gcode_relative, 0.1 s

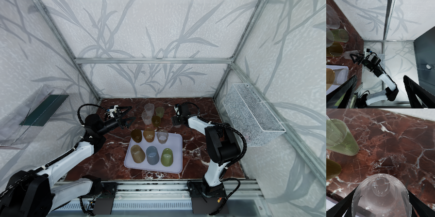R 443 -177 73, 57 17 -81, 29 -96 0, 81. L 335 117 290, 60 -80 1, 0 1 100, 95. Camera -48 -59 799, 64 0 -77, 0 -100 0

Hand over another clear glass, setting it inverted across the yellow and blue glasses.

T1 G91 G1 X0.3 Y0.0 Z7.8 A1.0 B0.0 C0.0 S69.4
